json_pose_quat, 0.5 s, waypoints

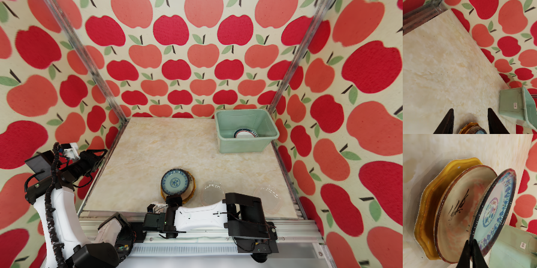R 135 70 81, 74 10 -67, 66 7 75, 4. L 263 385 266, 86 -14 -49, 32 -60 73, 40. Camera -53 -54 793, 63 0 -77, 0 -100 0
{"right": {"position": [0.135, 0.070, 0.081], "rotation": [0.265, 0.608, 0.681, 0.312], "gripper": 0.004}, "left": {"position": [0.263, 0.385, 0.266], "rotation": [0.278, 0.789, 0.352, 0.420], "gripper": 0.040}}

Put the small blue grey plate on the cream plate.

{"right": {"position": [0.134, 0.060, 0.058], "rotation": [0.291, 0.603, 0.678, 0.304], "gripper": 0.000}, "left": {"position": [0.263, 0.384, 0.265], "rotation": [0.280, 0.790, 0.351, 0.418]}}
